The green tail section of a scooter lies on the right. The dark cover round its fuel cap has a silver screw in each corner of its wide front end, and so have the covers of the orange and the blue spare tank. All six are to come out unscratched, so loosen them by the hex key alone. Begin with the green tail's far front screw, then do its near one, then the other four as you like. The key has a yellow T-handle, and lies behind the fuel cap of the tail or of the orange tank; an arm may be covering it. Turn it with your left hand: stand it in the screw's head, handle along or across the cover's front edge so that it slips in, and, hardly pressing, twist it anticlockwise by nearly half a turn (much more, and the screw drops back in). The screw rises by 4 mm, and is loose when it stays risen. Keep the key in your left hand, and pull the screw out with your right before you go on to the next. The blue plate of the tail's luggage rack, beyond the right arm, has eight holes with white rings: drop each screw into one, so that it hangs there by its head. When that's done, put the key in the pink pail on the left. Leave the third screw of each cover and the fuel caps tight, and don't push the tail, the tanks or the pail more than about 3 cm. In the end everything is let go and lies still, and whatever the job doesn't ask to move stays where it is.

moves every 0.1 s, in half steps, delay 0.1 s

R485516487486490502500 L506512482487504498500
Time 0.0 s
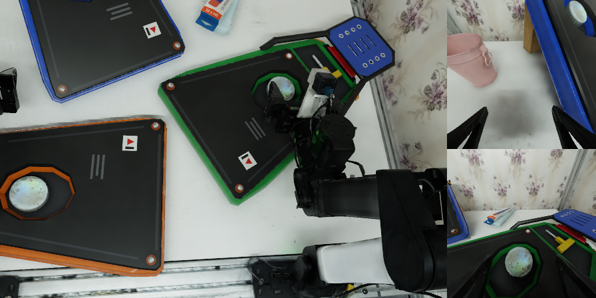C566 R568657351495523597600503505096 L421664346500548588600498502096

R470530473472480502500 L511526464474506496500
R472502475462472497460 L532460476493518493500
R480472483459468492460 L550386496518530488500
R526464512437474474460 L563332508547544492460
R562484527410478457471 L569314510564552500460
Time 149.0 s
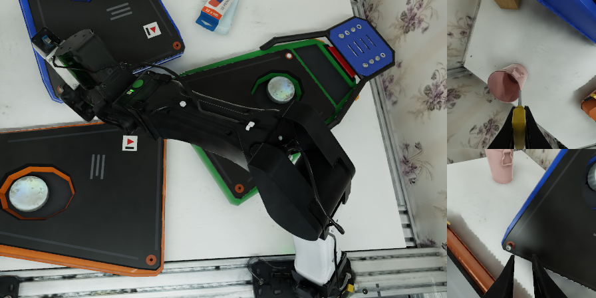C566 R460659343449568552558482580028 L396639364492597525561524425011

R472534502506500502500 L470470521510530510490
R485534514504504498500 L492470511508520506490
R489516515504504501500 L504472505508512503490
R489498515508504503500 L505474506509508501490
R488484513508502506500 L505476506509506501490
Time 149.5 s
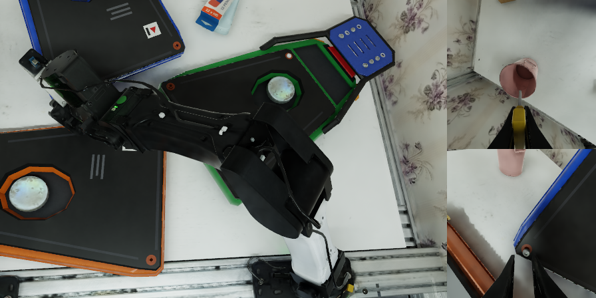C566 R457668341450570550555481581028 L390638367492596526549527417011

R487482515508502506500 L504476505509504501490
R488484513508502506500 L504476505509502501490
R488486513506502505500 L501476506507502500490
R488484513508502506500 L500476503507500500490
R489484512508502506500 L500478503507500500490
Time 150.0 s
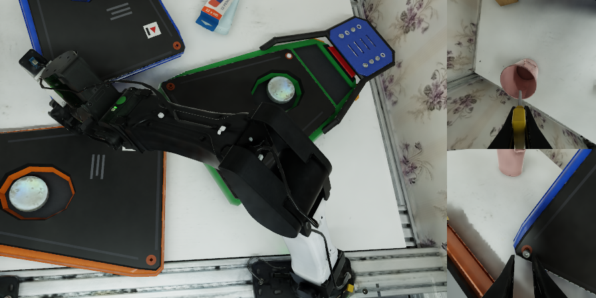C566 R457668341449570551555481581028 L390638368492596528548528417011

R488482513508502506500 L501488498
R489484512506502505500 L501488498
R492486511506502502500 L500492497
R494488508506502502500
R496490505
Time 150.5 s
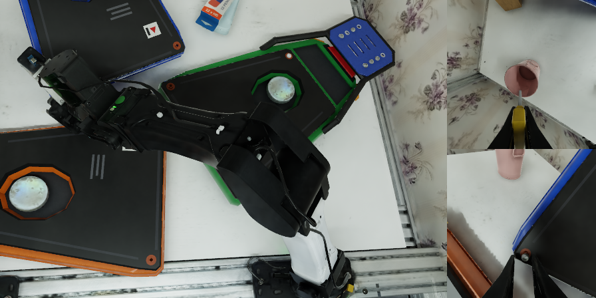C566 R456667342449568552556481580028 L390635368492595531547531417011

R497496500 L500504500
hold
hold
hold
hold
R500500500500500500480
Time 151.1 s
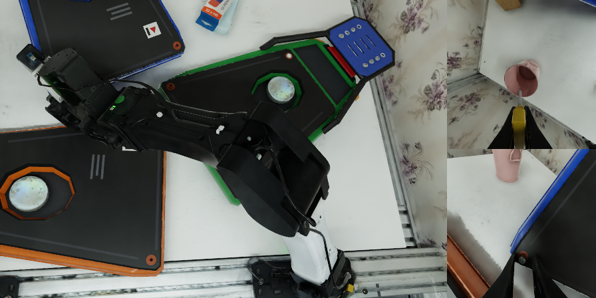C566 R455666343449567554557480579028 L390635368492595530547530417011

R500500500500500500480
R500500500500500500490
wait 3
R501500498
R501502498498500499500
R505502496497500498500
R509502494496500495500
R513498489495500494500
R517496483494500491500
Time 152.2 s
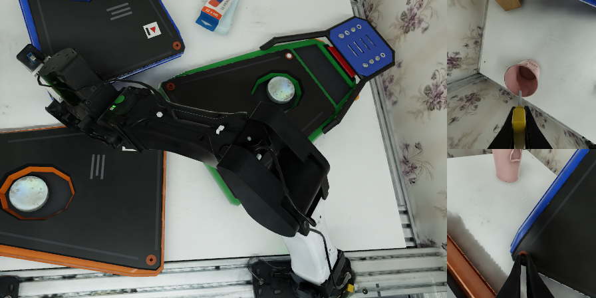C566 R455666343449567554557480579010 L390635368492595530547530417011

R521484478493498490500
R524472473491498489500
R528454478489498492500
R532440483486496495500
R548436515486502499500
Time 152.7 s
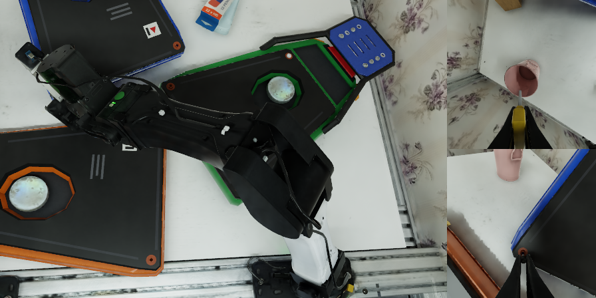C566 R457664341451570552556480580010 L390635368492595530547530417011

R559428545485506507500
R594438585483516507500
R617450602481522506500
R632460598479524505500
R636464588478522504500
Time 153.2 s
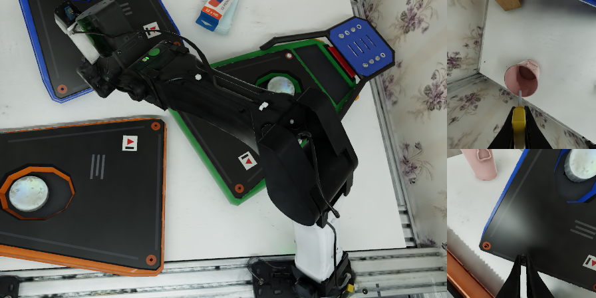C566 R472658357456574551565487575010 L390635368492595530547530417011

R637464577478520504500
R639462571479520505500
R643468561478520504500
R647478552476520502500
R652484543476520500500
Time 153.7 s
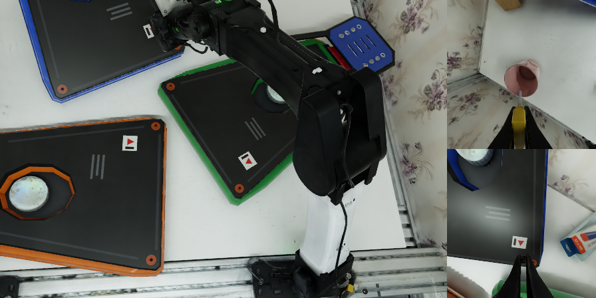C566 R503654378465579551580496561010 L390635368492595530547530417011

R653494537472520497500
R657508525470520498500
R660518517466520495500
R664526502464520496500
R663522497465520497500
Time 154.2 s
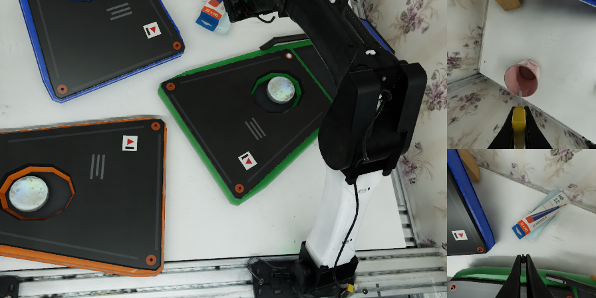C566 R537650391476584549590500544010 L390635368492595530547530417011

R661520485465520497500
R660520477465520497500
R658520473468518497500
R659520472471518496500
R654516481481516496500
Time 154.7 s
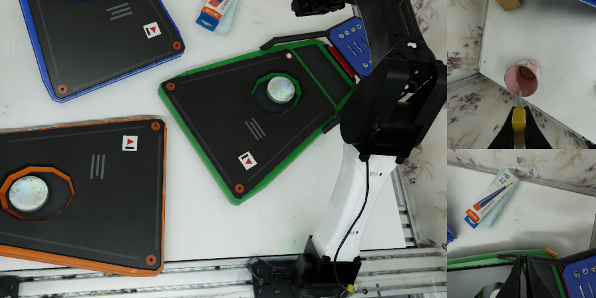C566 R573650395488590541597502526010 L390635368492595530547530417011

R649514492490514497500
R622518495495510496500
R597522499500506497500
R556534484493500500500
R528538478489498502500
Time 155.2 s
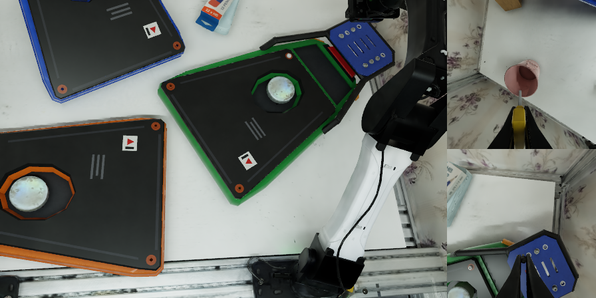C566 R603651395496591542599498513010 L390635368492595530547530417011

R505536479488496503500
R498536479486496505500
R496532482489498505500
R494530481489498505500
R494528481491498506500
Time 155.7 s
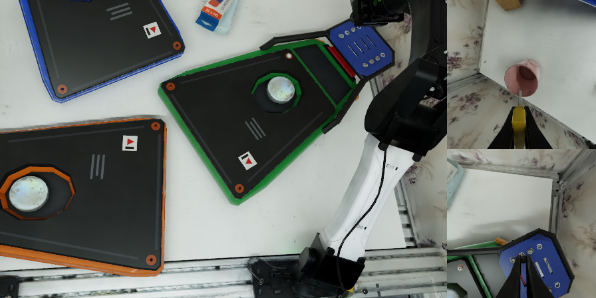C566 R605654395496592540599498515010 L390635368492595531547530417011

R497520483492498504500
R496516485494498505500
R498512486494498505500
R497514483494500505500
R498516482492500504500
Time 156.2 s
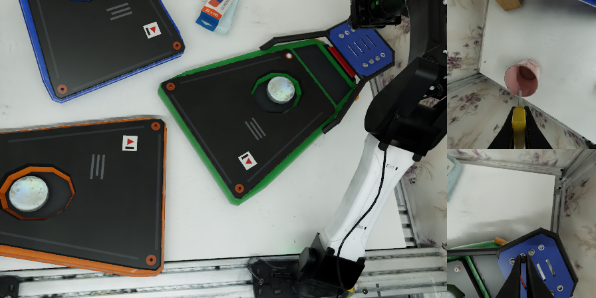C566 R605656394496592539599498515010 L390635368492595531547530417011

R497516483491500506500
R497510483494500505500
R497510483494500505500
R497510483494500505500
R497510483494500505500
R496508485494500505500
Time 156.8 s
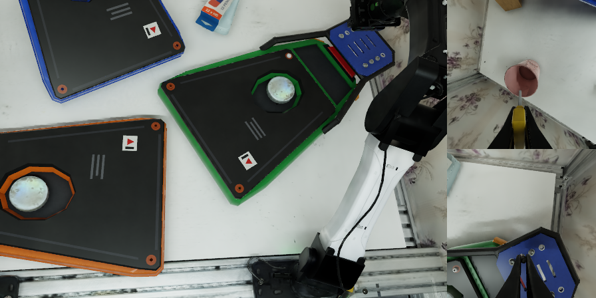C566 R606657394496592538599498515010 L390635368492595530547530417011

R494504488495498504500
R494500491
R495498494
R497498498
hold
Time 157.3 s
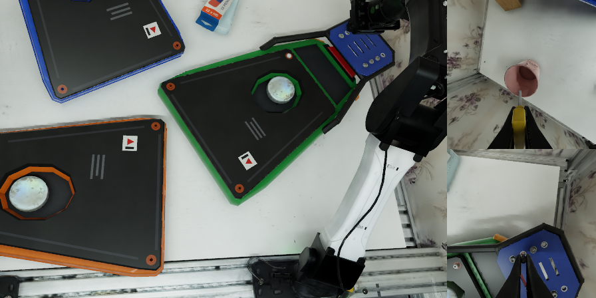C566 R605658392494593536599500515010 L390635368492595530547530417011

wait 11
R502498501
R502500501
hold
R502502501
R502504501500502500500
R503506500
R503512500497502500500
R501516498
R501516498
R501516498
R501514498
R501514498
R501514498
R501514498
R501514498
R501514498
R501512498
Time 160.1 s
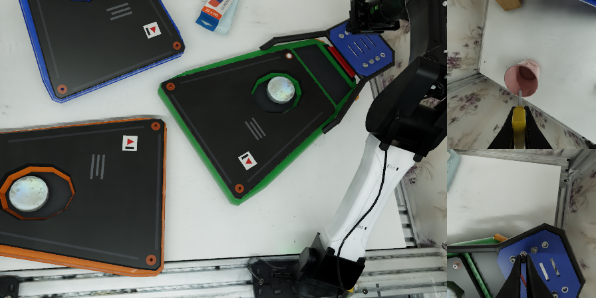C566 R605658392494593536599500516010 L390635368492595530547530417011

R501510498
R503508500
R502506501
R502504501
hold
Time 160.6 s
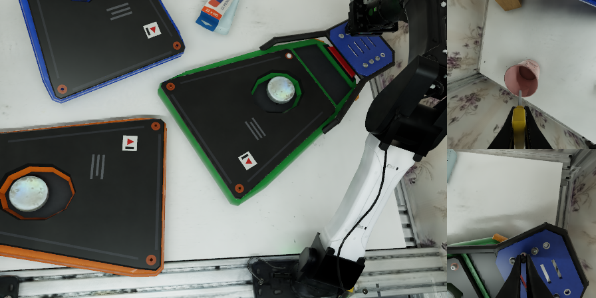C566 R605660392494594535599501515010 L390635368492595530547530417011

R502496501
R502494501
R500494500
R502494501
R502494501
R502494501
R500494500
R500494500
R500494500
R500494500
R500494500
R500494500502500501509
R500494500502500501509
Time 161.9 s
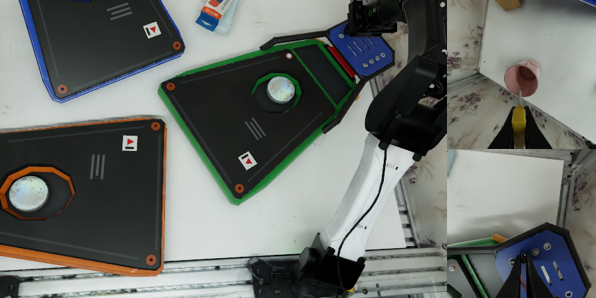C566 R605660392494594534599501515012 L390635368492595530547530417011

R500494500502500501506
R499494502
R499494502
R497494500
R496498495497498500500 L499500502
R494502488493498503500 L499498504502500501490
R491498479489498505500 L497502515503500502490
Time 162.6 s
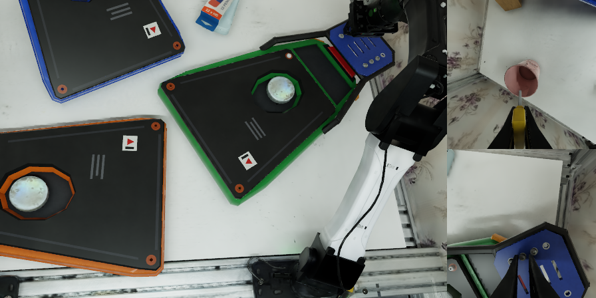C566 R606660392494594534599501515018 L390635368492595531547530417011

R488500472486498505500 L496508522506500502490
R495486484492498504500 L492530531
R500470497500498503500 L490550537502500501490
R516452485506498502500 L490582537493500500490
R528456458504498501500 L490604535487500498490
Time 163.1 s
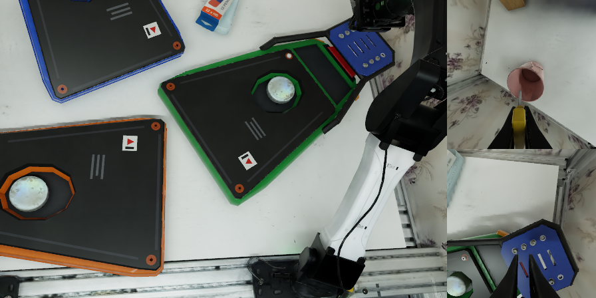C566 R606652391494593536599501515018 L389641372492595530547530417011

R540462418497498500500 L492604529485500497490
R548448396497496498500 L492590524487500498490
R541444416502494497500 L494564523493500500490
R527460438502492497500 L495550521496500499490
R506488465498492499500 L496534512
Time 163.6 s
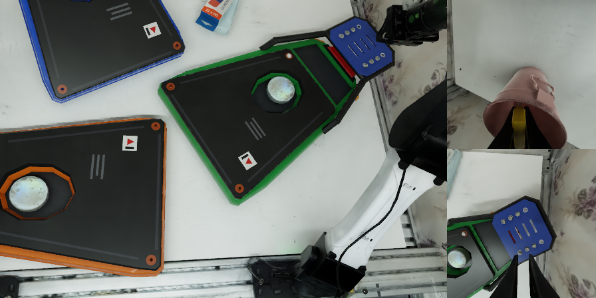C566 R616645376495593535599501511018 L388660376495598520548520415011

R491508481496490499500 L497524510
R485512489496492502500 L498516506500500500490
R486508492497492500500 L499514502
R487504493497494500500 L499512502
R487502493499494502500 L499510502
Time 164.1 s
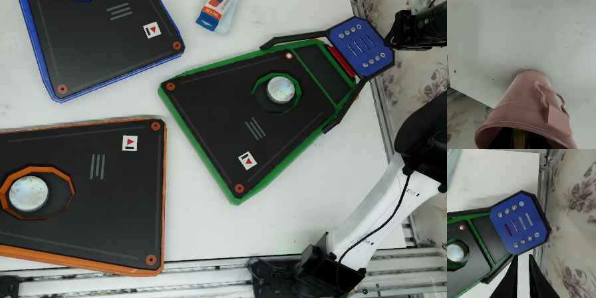C566 R617644373495594534599501512018 L388663377495598519548519414011

R488500496 L500510500497500500514
R490498497 L500510500497500500507
R493494500 L500506500499500502505
R493496500
R496498499
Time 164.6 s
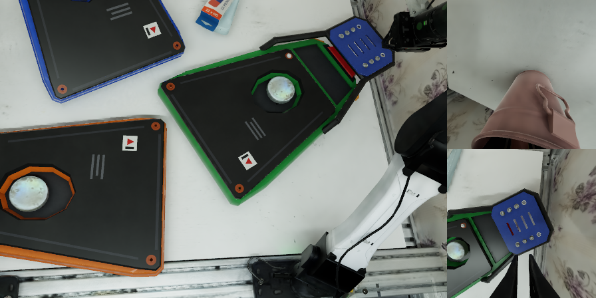C566 R617645373494594534599501514018 L388664377495598519548519414018

hold
hold
hold
hold
L503492500
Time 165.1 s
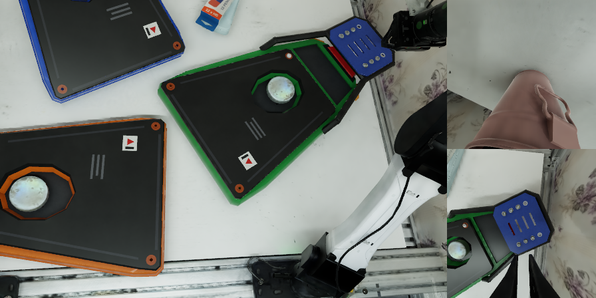C566 R616644373494594534599501515018 L387666377495598518548518414018

L502488497
L504478491
L505464489
L506440485
L506420482507500500500
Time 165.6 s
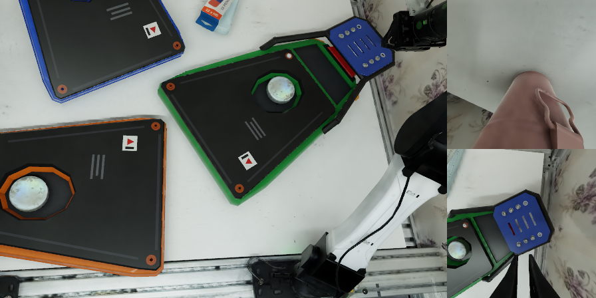C566 R616644373494594534599501515018 L388666376495598517548517414018

L509398474509500501500
L509380470513500502500
L510368465516500502500
L511366461518500503500
L510384465516500502500
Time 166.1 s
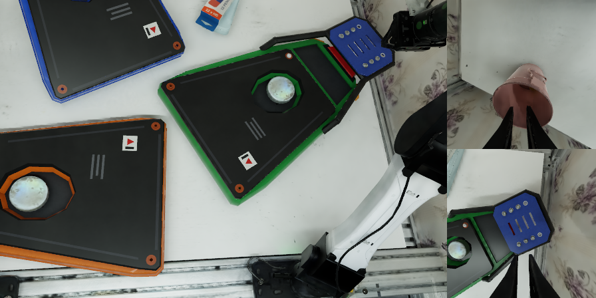C566 R616644373494594534599501515018 L389647372493597524548524416018

L509402470513500502500
L507430480512500501500
L504446488509500501500
L503458492509500501500
L502464494507500500500
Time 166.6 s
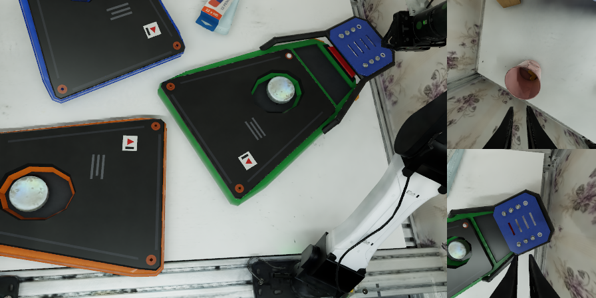C566 R616644373494594534599501515018 L390636368492595529547529417018

L504470495507500500500
L502472497506500499500
L502474497506500499500
L502474497507500500500
L502480497
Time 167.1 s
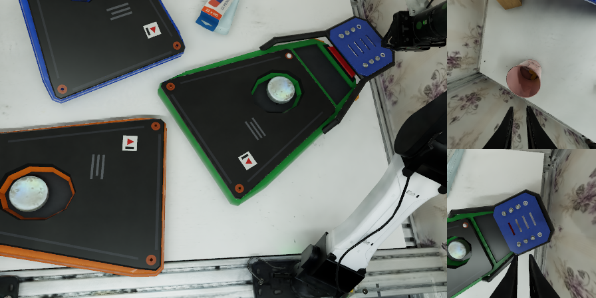C566 R616644373494594534599501515018 L390634368491595530547531417018

L502486497
L500492503
L499504504
L499508504
L499508504
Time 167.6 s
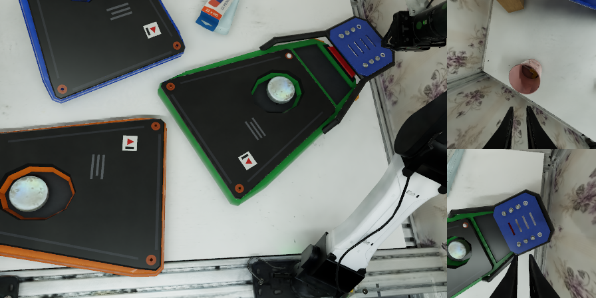C566 R616644373494594534599501515018 L390631367491594532547533418018

L500508503
L500508503
L500506500
L500506500
L500506500
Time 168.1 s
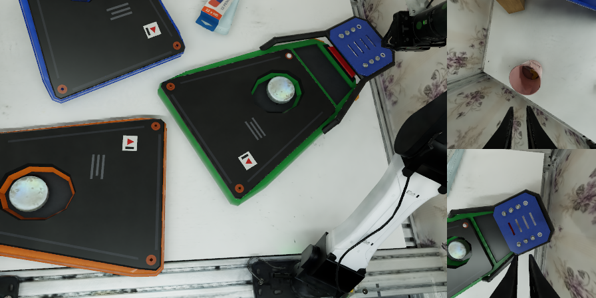C566 R616644373494594534599501515018 L390632368491594533547533418018

hold
hold
hold
hold
hold
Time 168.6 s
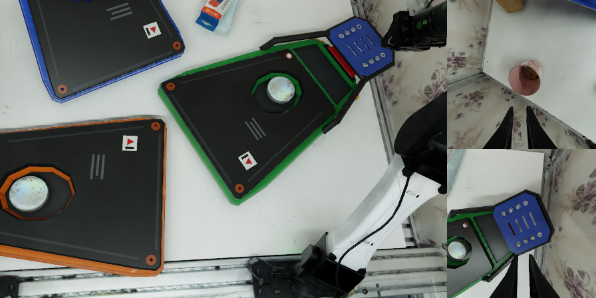C566 R616644373494594534599501515018 L390632368491594532547532418018

hold
hold
hold
hold
hold
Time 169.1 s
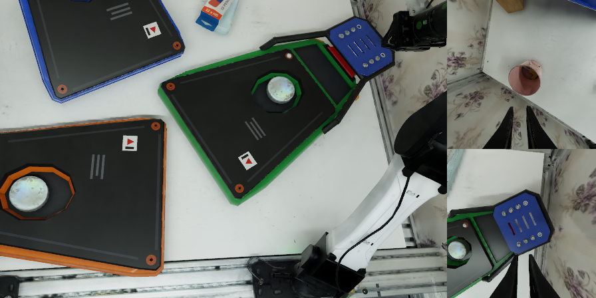C566 R616644373494594534599501515018 L390632368491594532547532418018

hold
hold
hold
hold
hold
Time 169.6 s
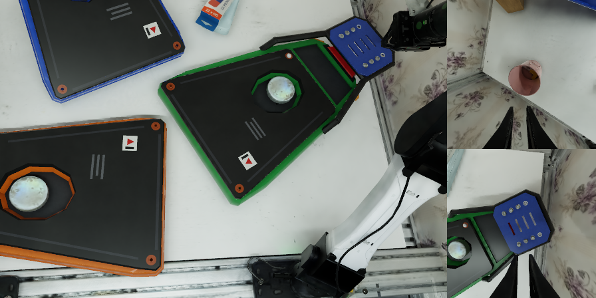C566 R616644373494594534599501515018 L390632368491594532547532418018

done
